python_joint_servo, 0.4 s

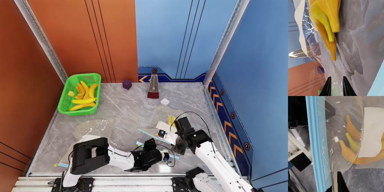R joints 21 53 41 -57 -5 -46, 177 -223 116, 29 19 -94, 89 -40 20, 7. L joints -77 120 59 17 -49 57, 225 -109 38, 84 -29 -45, -40 21 -89, 19. Camera -132 -63 880, 65 0 -76, 0 -100 0
right.servo_j([0.374, 0.924, 0.713, -1.001, -0.087, -0.798])
right.gripper.move(0.007)
left.servo_j([-1.344, 2.103, 1.032, 0.302, -0.854, 0.996])
left.gripper.move(0.019)

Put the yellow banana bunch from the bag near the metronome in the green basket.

right.gripper.move(0.000)
left.servo_j([-1.332, 2.113, 1.057, 0.326, -0.831, 0.988])
